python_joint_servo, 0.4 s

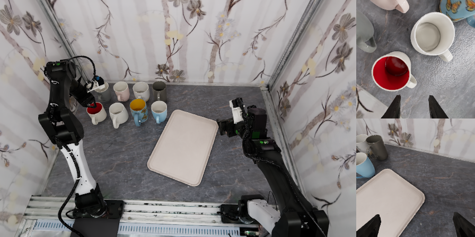R joints 5 60 44 -16 -13 -8, 339 -231 226, 80 30 -52, 35 -94 -1, 93. L joints 18 132 137 -91 14 61, 443 408 169, 11 -19 -98, -70 -71 6, 36. Camera -142 -36 921, 56 2 -83, 4 -100 0
right.servo_j([0.096, 1.053, 0.774, -0.272, -0.222, -0.134])
right.gripper.move(0.093)
left.servo_j([0.310, 2.311, 2.393, -1.593, 0.247, 1.060])
left.gripper.move(0.036)

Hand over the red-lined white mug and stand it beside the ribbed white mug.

right.gripper.move(0.094)
left.servo_j([0.314, 2.298, 2.440, -1.600, 0.222, 1.082])
